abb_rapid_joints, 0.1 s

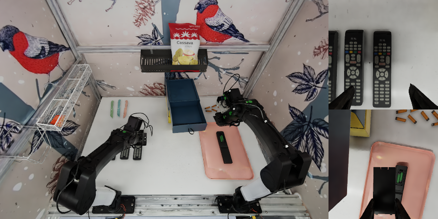R joints 11 89 88 -66 1 1, 352 -242 210, 36 7 -93, 16 -99 -1, 30. L joints -20 78 51 -36 -9 -18, 307 218 106, 45 1 -89, 0 -100 -1, 80. Camera -116 53 880, 64 1 -77, 0 -100 -1
T_ROB_R: MoveAbsJ [11.1,89.5,87.7,-65.9,0.6,0.8], vmax, fine, tool0;
T_ROB_R: g_MoveTo 30.3;
T_ROB_L: MoveAbsJ [-20.5,77.9,50.8,-36.3,-8.7,-18.3], vmax, fine, tool0;
T_ROB_L: g_MoveTo 79.7;

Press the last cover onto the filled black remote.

T_ROB_R: MoveAbsJ [7.2,84.6,76.5,-51.9,-0.9,-1.1], vmax, fine, tool0;
T_ROB_R: g_MoveTo 23.3;
